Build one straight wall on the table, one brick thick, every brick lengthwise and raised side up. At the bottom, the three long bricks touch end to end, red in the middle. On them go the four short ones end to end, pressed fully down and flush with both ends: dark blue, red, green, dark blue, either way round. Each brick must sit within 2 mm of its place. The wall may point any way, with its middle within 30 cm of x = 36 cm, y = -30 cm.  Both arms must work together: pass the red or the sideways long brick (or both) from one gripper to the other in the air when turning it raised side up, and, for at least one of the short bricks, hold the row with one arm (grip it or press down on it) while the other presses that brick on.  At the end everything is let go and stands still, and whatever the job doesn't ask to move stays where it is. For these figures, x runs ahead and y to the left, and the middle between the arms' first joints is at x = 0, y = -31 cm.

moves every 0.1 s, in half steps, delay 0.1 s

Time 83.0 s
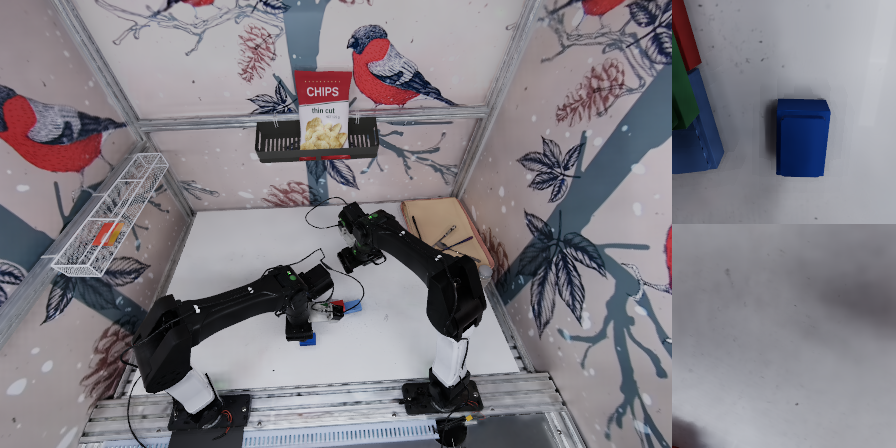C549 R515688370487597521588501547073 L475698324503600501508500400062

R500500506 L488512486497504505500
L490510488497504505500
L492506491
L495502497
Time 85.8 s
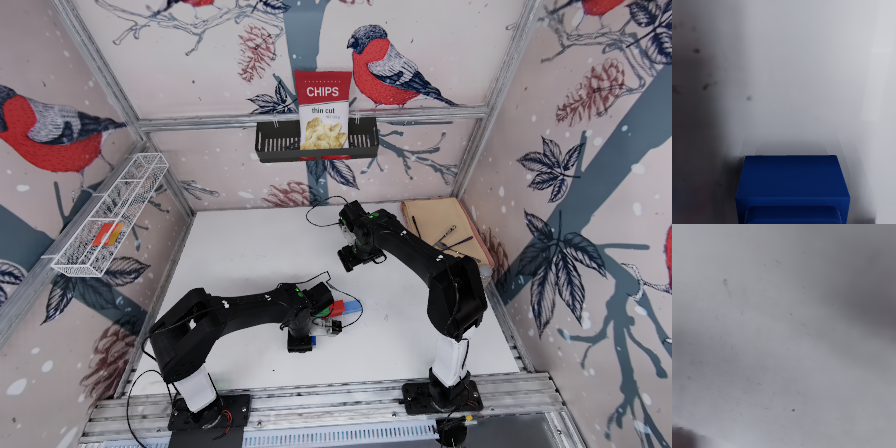C549 R515687371487597522588501547073 L473717322499600499505499400062

hold
hold
hold
hold
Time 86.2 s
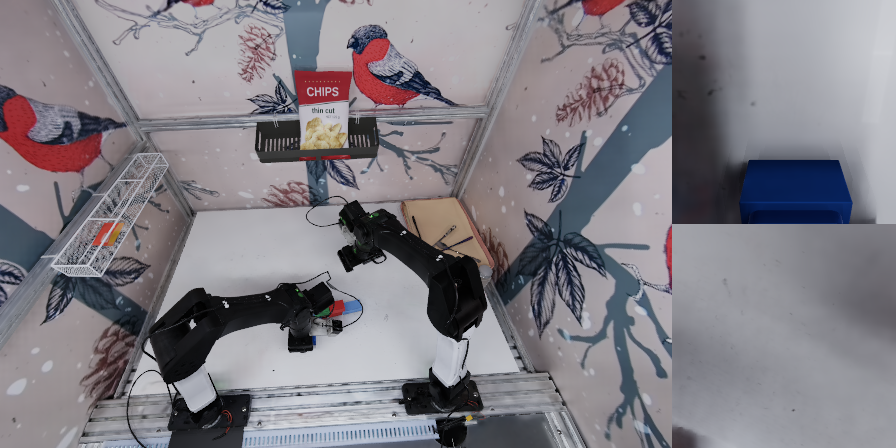C549 R515687371487597522588501547073 L473717322499600499506499400062

L500500500500500500460
L500500500500500500460
L500500500500500500477
L499500498500500500490
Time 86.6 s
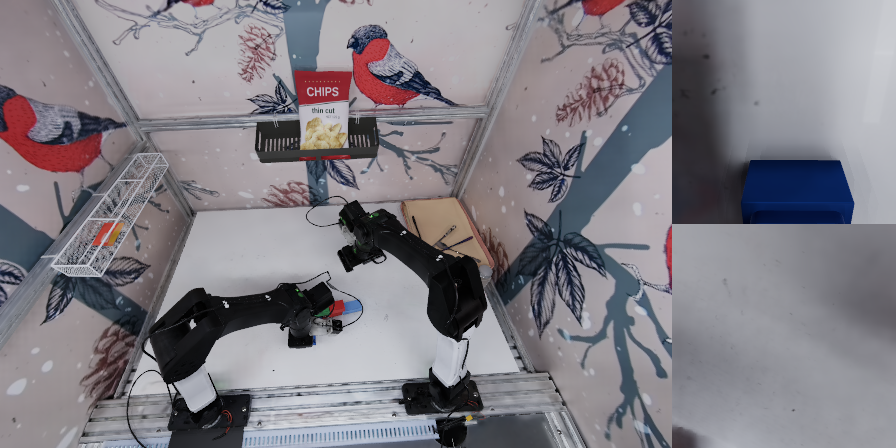C549 R515687371487597522588501547073 L473717322499600500506500400031

L499500498499500498490
L499500498499500498490
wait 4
L499492498
L499486498
L502468499
L502450499
L501420510500498500490
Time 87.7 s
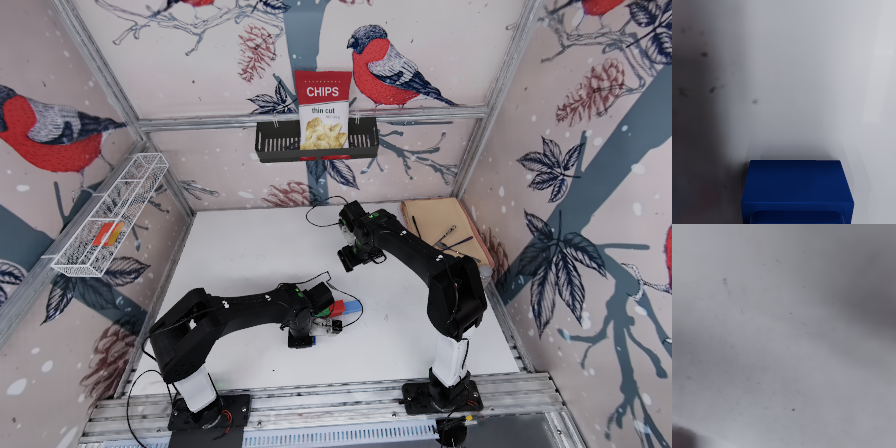C549 R515687371487597522588501547073 L473716322498600499506499400031

L505396524502494496490
L499396548503488497490
L484410561500482500490
L472442569497480503490
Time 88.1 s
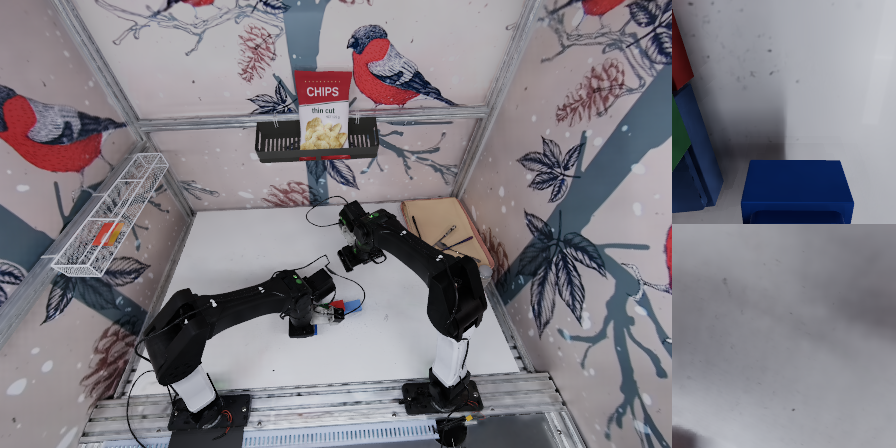C549 R515687371487597522588501547073 L475704327501600501510501401031

L468468567495480504490
L472496550494486505490
L480506535494492505490
L491502521
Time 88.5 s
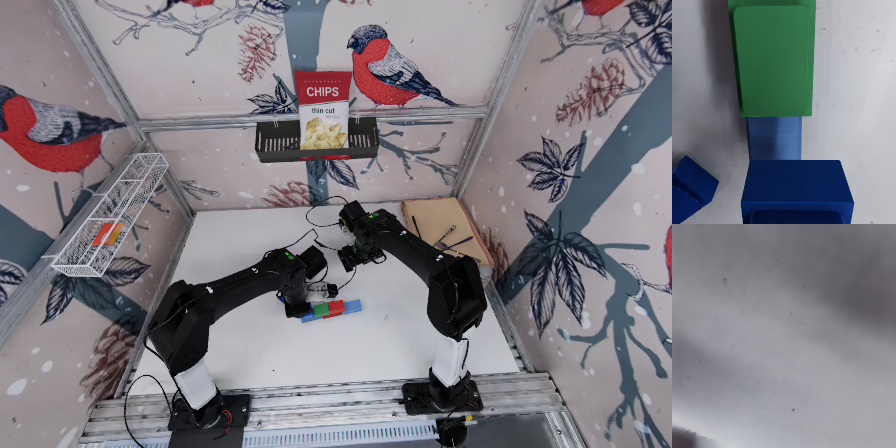C549 R515687371487597522588501547073 L471700338500600500522500402031

L499494514
L502490509
L502488509
L502488509
L502488509
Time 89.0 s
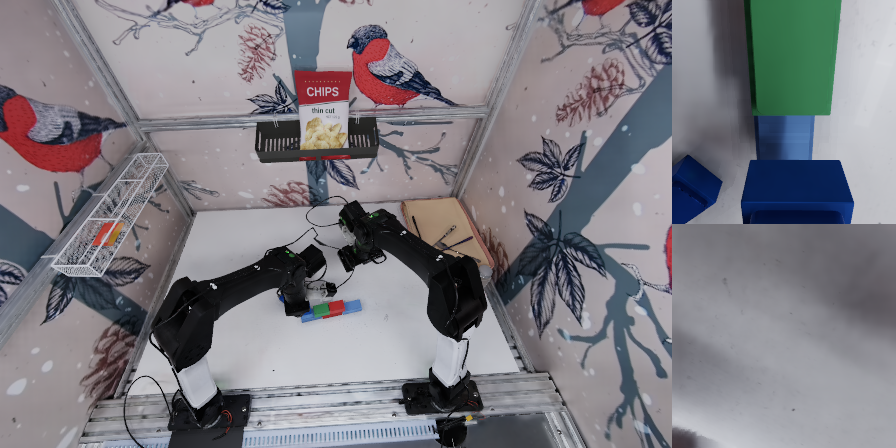C549 R515687371487597522588501547073 L470701339499600499523499403031

L501492507
L497498503
hold
hold
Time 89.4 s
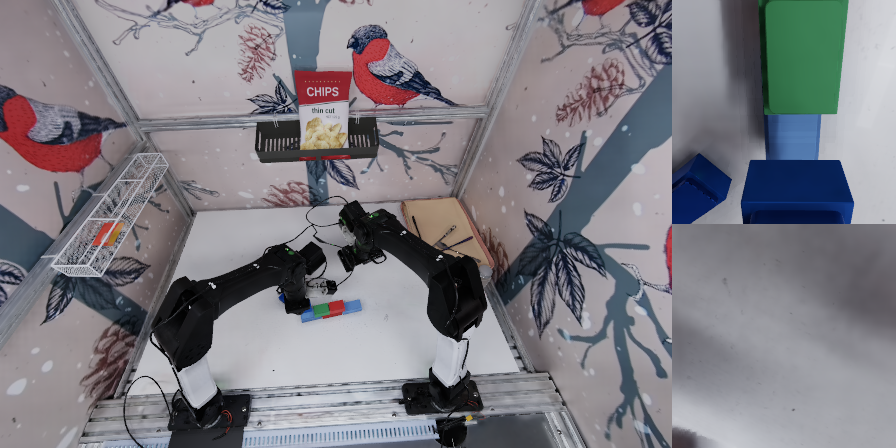C549 R515687371487597522588501547073 L470700340499600500522500403031

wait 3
L503504500
L501508502
L501518502
L501526502
L503536500
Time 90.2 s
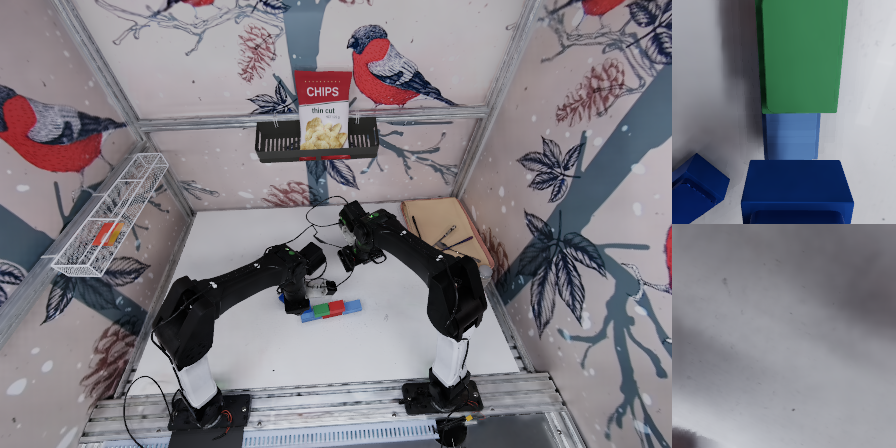C549 R515687371487597522588501547073 L470700340499600499522499402031

L502544499
L504546499
L507544502
L507538502
